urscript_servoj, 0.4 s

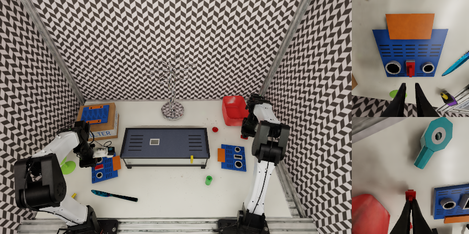R joints -13 133 111 -67 -1 94, 439 -410 40, 0 0 -100, -95 31 0, 5. L joints 10 92 60 -57 -2 84, 267 358 67, 0 3 -100, -96 -28 -1, 16. Camera -119 -37 889, 63 0 -78, 0 -100 -1
servoj([-0.2353, 2.3178, 1.9296, -1.1670, -0.0103, 1.6448]) # right
rq_move(242) # right
servoj([0.1734, 1.6109, 1.0438, -0.9901, -0.0364, 1.4611]) # left
rq_move(212) # left

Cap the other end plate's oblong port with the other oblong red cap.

servoj([-0.2272, 2.1867, 1.8178, -1.1641, -0.0042, 1.0400]) # right
rq_move(255) # right
rq_move(215) # left
